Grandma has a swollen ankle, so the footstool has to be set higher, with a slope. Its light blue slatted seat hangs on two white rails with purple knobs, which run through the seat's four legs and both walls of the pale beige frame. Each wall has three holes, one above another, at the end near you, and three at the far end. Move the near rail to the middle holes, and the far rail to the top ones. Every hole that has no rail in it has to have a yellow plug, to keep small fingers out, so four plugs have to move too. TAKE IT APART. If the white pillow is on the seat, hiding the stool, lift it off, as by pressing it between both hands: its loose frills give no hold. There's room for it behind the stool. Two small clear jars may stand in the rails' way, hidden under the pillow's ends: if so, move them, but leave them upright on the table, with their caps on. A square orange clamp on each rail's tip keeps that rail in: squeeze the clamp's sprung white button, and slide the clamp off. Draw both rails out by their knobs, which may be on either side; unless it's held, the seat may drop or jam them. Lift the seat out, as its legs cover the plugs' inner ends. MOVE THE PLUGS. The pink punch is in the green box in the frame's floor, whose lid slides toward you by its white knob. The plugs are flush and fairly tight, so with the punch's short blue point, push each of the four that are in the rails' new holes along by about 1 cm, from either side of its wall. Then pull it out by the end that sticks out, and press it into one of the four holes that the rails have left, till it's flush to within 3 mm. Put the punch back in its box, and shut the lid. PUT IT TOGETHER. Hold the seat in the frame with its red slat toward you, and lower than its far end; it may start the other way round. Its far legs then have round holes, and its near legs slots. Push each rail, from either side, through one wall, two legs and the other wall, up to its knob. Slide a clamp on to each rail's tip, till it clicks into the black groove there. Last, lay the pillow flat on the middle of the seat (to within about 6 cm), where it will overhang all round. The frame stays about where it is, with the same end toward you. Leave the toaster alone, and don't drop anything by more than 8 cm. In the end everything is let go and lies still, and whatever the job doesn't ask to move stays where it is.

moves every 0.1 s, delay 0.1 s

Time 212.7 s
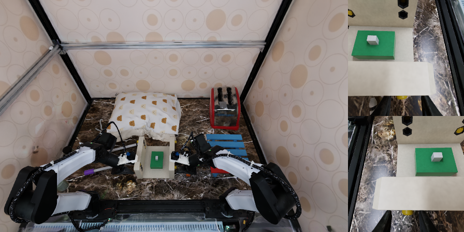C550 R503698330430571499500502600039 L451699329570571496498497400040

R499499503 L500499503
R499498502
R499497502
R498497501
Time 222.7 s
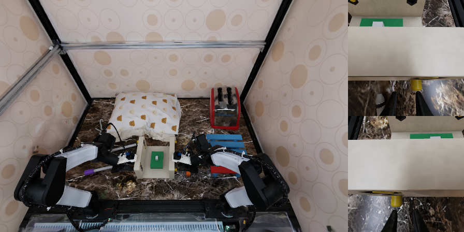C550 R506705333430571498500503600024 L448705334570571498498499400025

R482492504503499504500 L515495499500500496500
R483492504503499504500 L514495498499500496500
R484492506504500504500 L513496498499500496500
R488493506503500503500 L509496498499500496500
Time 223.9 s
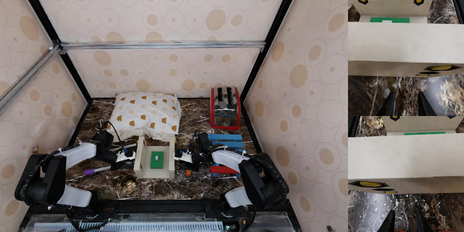C550 R508703337430571500502502600035 L445703338570571501501501400035

R504485522 L498485519497503499500
R505489521498497499500 L499485519496502499500
R505486528498498499500 L499483525496501499500
R503489520 L499486516497500499500
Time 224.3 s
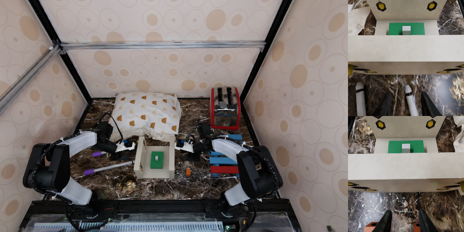C550 R509697348429571501502500600039 L444698349570572501499502400040

R502490513 L500488511496500499500
R502493509497498499500 L500490508495500499500
R503492514497499499500 L500490513495500499500
R503492515 L500490512496500499500
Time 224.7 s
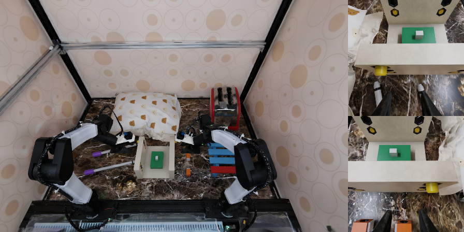C550 R510693355429571501501500600039 L444694356570572501499503400040

R502494510 L500492507496500499500
R502497504497499499500 L500495502496500499500
R501499502497499499500 L500496501496500499500
R501499502 L500497501496500499500
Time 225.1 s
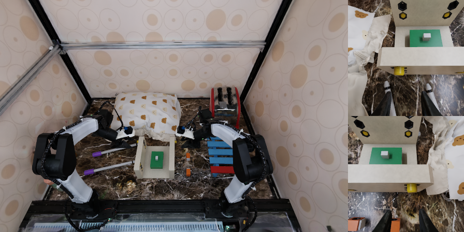C550 R510691361429571501501499600039 L444691361570572501499502400040

R501498504 L501496502496500499500
R501498505 L501496503497500499500
R501498506 L500496503497500499500
R501499503 L500497501497500499500
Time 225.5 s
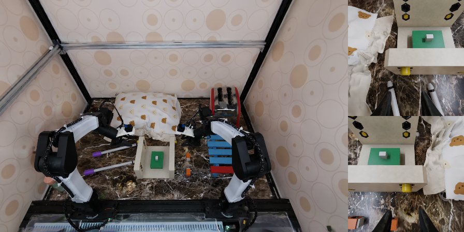C550 R510689363430571501500499600039 L444690363570572500499502400040

L500498498496500499500
R501501498 L501499496496500499500
R501501498 L501500495497500499500
L501500496497500499500
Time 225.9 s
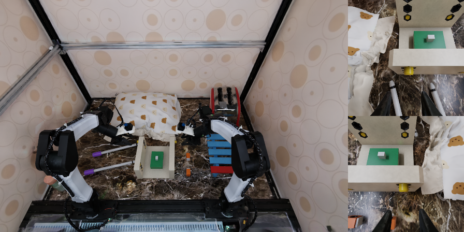C550 R511689363430571500500500600039 L443690364570572500498501400040

L501500496497500499500
L501500496
L501500498
hold
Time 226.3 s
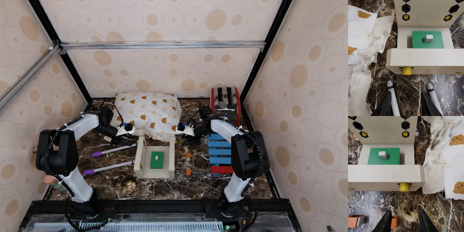C550 R511689363430571499500501600039 L443690363570572498498499400040

hold
hold
hold
hold
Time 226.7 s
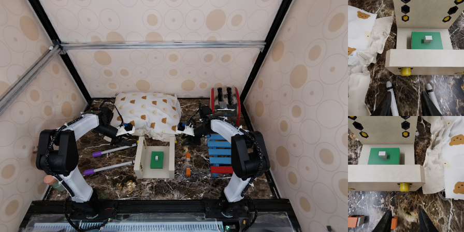C550 R511689363430571499500501600039 L444690363570571498498498400040

R494502500 L507502500
R490504499 L513504500
R488505499 L516505501
R486505499 L517505500
R486506498 L516505498
R488506498 L513506497
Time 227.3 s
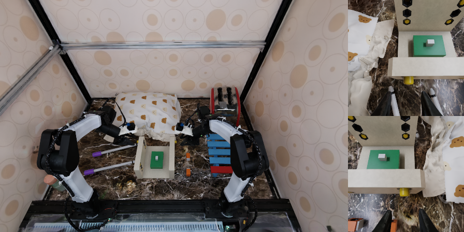C550 R508689363429571499500501600039 L447690364571571499498500400040

R490506499 L511505497
R490506499 L508504497
R489507498 L505504497
R489506498 L503504497
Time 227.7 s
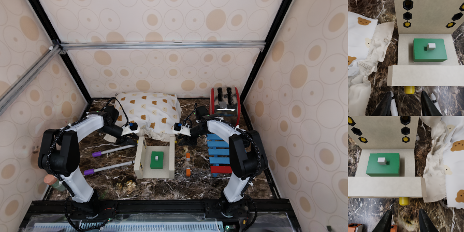C550 R506690363429570499500502600039 L450690364571571499498500400040

R492506499 L503504496
R496506500 L503504496
R498506500 L502504496
R498506500 L502503496
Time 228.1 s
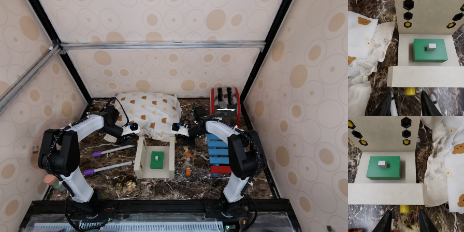C550 R504690363429570498500502600039 L450690364571571499499499400040

R498506499 L501501498
R498505500
R499506499
R500505499 L499498501
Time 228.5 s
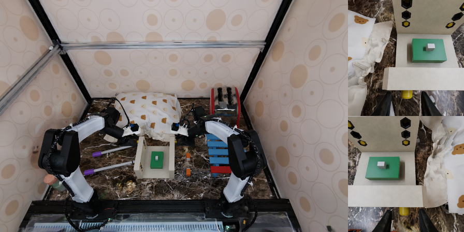C550 R503690363429570499500502600039 L451692363571571498499498400040

R501505499
R501502499
hold
hold
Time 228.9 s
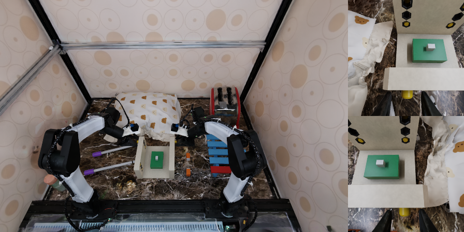C550 R503691363430571499501502600039 L451691363571571498499498400040

hold
hold
hold
R499500499500500501494 L500500500500500500494
R498500499500500501494 L501500499500499500494
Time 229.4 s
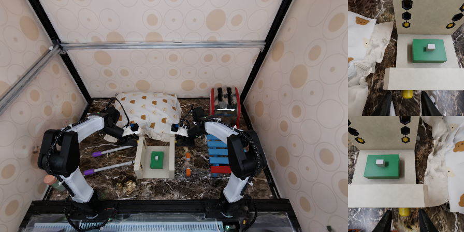C550 R503691363430572499501502600038 L451691363571571498499499400039

R499499499500500501488 L501500499500499500488
R498498501500500501488 L501501499500500500488
R499497501501500501488 L501501500500500500488
R499497501501500501488 L501502500500500500488
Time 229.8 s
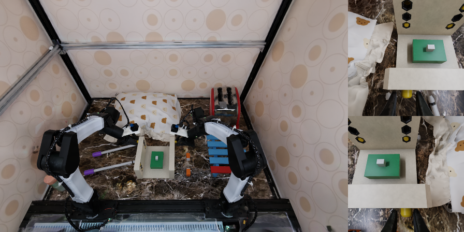C550 R503692363430572499501502600023 L451691363571571499499499400023

R499497501501500501489 L501502500500500500489
R499498500500500501491 L501502500500500500491
R499498500500500501492 L501502500500500500492
R499498500500500501495 L500502499499500500495
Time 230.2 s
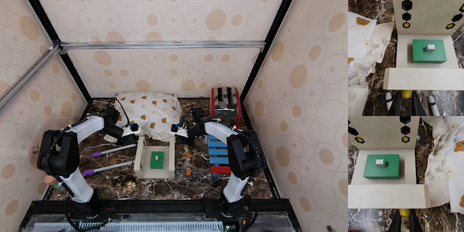C550 R503692363430571499501502600014 L451691363571571499499499400014

R499498500500500501495 L500502499499500500495
R504500500500500499504 L496503500499500501504
R508501500499501498500 L492505501499499502500
R511502500 L489505501499499503500
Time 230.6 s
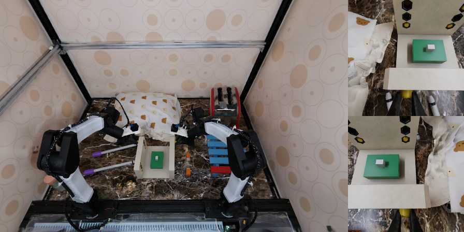C550 R503692363430571499501502600014 L451691363571571499499499400014

R514502500 L486505501500499503500
R515501499 L485504501
R516500499500500499500 L484503500499500502500
R516499499500500500500 L482503500499500501500
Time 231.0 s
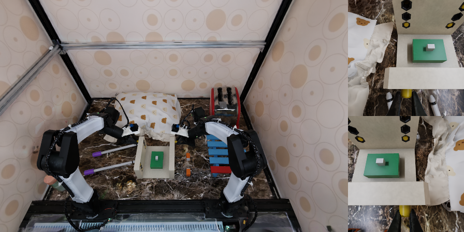C550 R504692363430571499501502600014 L450691363571571499499500400014

R516498498501499500500 L482502500
R514504498 L487508500
R512510498 L490513500
R509512497 L493517500
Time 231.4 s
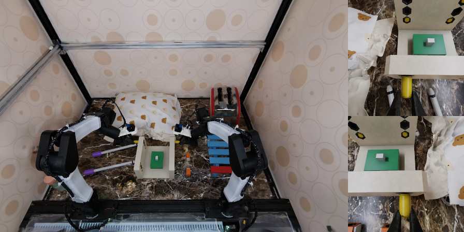C550 R507692363430571499501502600014 L446691363570571500500500400014

R507511500 L494519500
R506509503 L494517502
R503508504 L497513504
R499508503 L500511504
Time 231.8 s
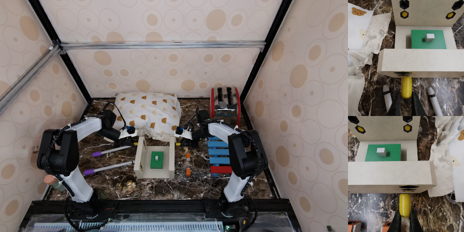C550 R509695362430571499500502600014 L446695362570571498499499400014

R497509502 L502510503
R496509502 L503510502
R497508501 L502508502
R498507500 L501507502
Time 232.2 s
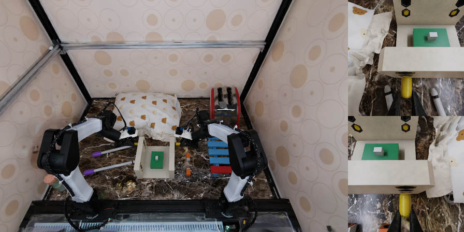C550 R508696363430571500501500600014 L446696363570571500499501400014

R500506500 L500506502
R501506499 L499506501
R501506499 L499506501
R501506499 L499506501
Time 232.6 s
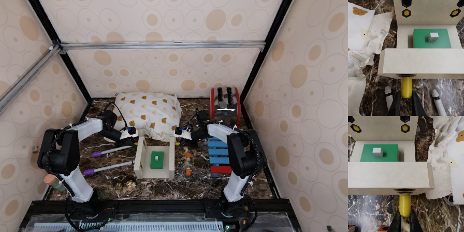C550 R508697363429571501501500600014 L447696363570571500499501400014

R501505499 L499505501
R501503499 L499502501
hold
L499498502
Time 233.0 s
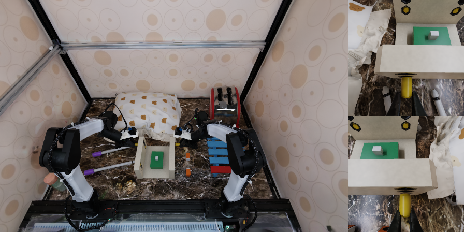C550 R508698363430571499501501600014 L447698363570571499499499400014

L499498502
L500498501
L500499501
hold
L500498501
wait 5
R500501500
R501501501 L499498500
R498501501 L501498500
R496501501 L504499500
R494501501 L506499499500500499500
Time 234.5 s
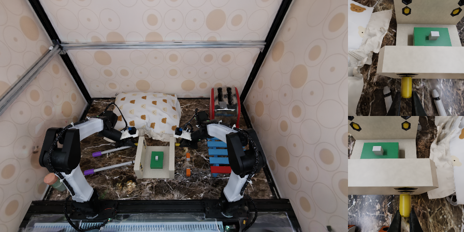C550 R508698363430571499501501600014 L447698363570571499499499400014

R492500501500500501500 L507499500
R490499502500499502500 L509498500501501498500
R488497502 L511497499501501497500
R490497502 L509497500501501497500
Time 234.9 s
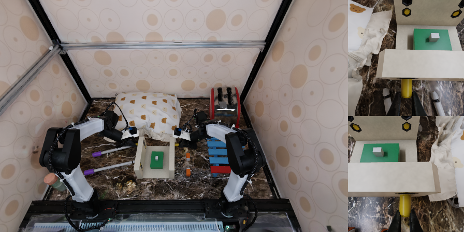C550 R507699362430571499500502600014 L448698363570571498500498400014

R488495501501499502500 L511497499501501497500
R486494501502498503500 L514496499502502497500
R485494501502498503500 L514496498502502497500
R486495501502498503500 L510497499502501497500
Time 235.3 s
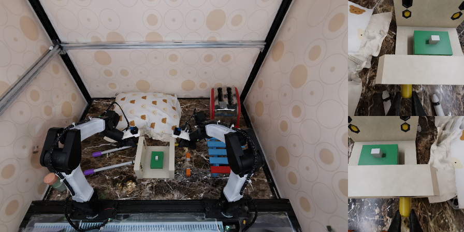C550 R505699363430571499501502600014 L449698363570571498499498400014

R492497500500499501500 L503498500501500498500
R497499501499500500500 L501500500501500499500
R498499500 L500500499
R498499500
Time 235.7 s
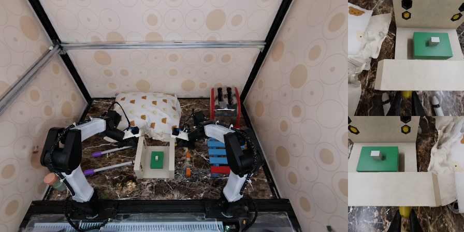C550 R504699363429571500500501600014 L450698363570571498499498400014

R498499500
R498499500
R498499500
R498499501
R498499501
R498499501
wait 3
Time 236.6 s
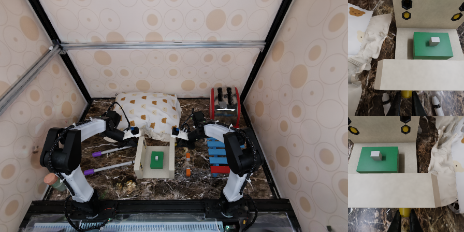C550 R504699363430571499500502600014 L450698363571571499499499400014

hold
hold
R499499500500500500514 L500500500500500500514
R499499500500500500511 L500500499500500501511
R500499500500500500507 L501500499499500501507
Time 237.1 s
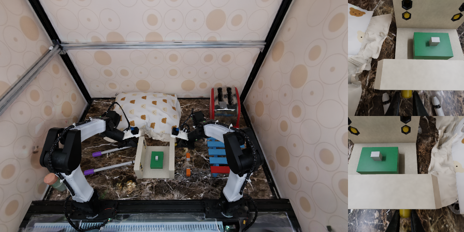C550 R504699363430571499500502600017 L450698363571571499499499400017

R501499502
R501499502
R501499502
R507499501 L494499500
R512499500 L489500501
R515498499 L485500502
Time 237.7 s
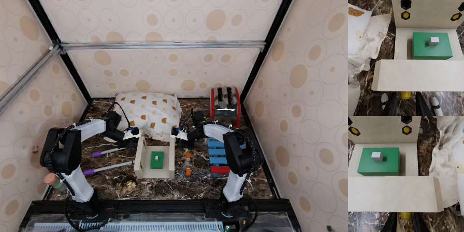C550 R504699362430571498500503600025 L450698362571571498499498400025

R514498499 L486500503
R509497495 L490500501
R504496491 L495500497
R502496488 L497500495
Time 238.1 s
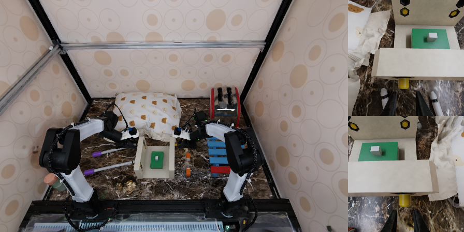C550 R507699363430572498501503600025 L447698362571571498499498400025

R501496486 L497500492
R501495487 L498500491
R500494491 L498500494
R499494494503499502500 L498501498
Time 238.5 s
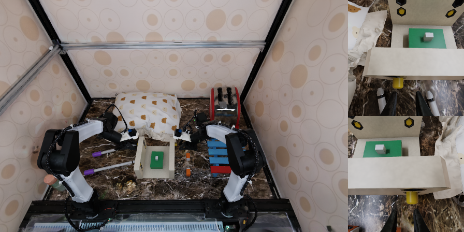C550 R507700361431572498501504600025 L447698360571571497499498400025

R499495495503500501500 L498501500
R499496495 L497501500
R499495496 L498501500
R499496497 L498501500
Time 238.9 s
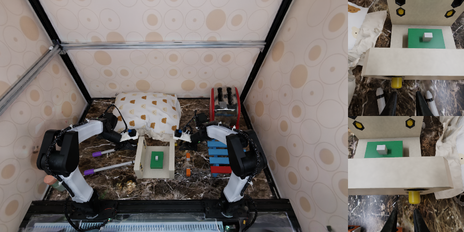C550 R507699360430572498501504600025 L447698360571571498499498400025

R500496498
R500498499
hold
hold
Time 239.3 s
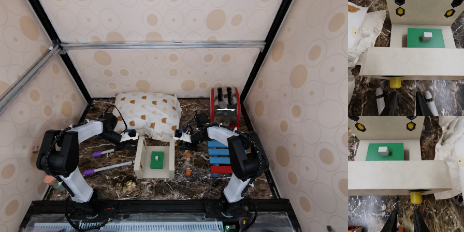C550 R507698359430571500501501600025 L447698359571571498499498400025

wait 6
R496500500500499501500 L503501500500500499500
R491499500 L507500500
R487497500500498502500 L511499499501500498500
R485496501500498503500 L515496500501501497500
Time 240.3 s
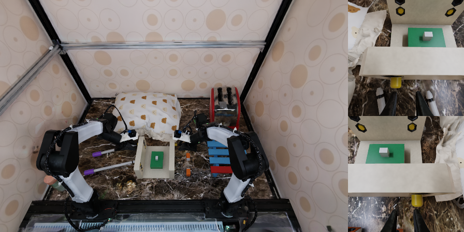C550 R506698359430571499500501600025 L447698360571571499499499400025

R486495503501499504500 L517495499500501497500
R483494503501498504500 L518494500500501496500
R484495503501498504500 L516495500499500496500
R485495503501498504500 L515495499499501496500
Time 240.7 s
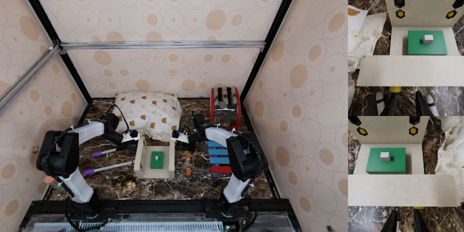C550 R504698358429571499500501600025 L449698359571571499499500400025

R488496504501499503500 L513495499499501496500
R491496504501499503500 L511495499499501496500
R500500504500500501500 L503498500499500499500
R507503504499501499500 L496500501499499501500
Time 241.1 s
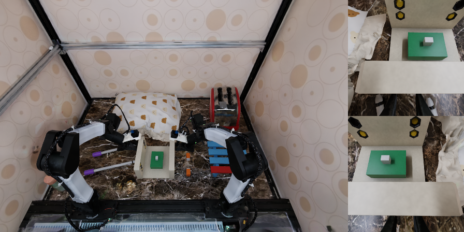C550 R502697358429571499500501600025 L451698359571571499499499400025

R515502504 L488499500
R522500503 L481497500
R524501496499500499515 L479498494500500500516
R520501490500499500515 L484499489500501500516
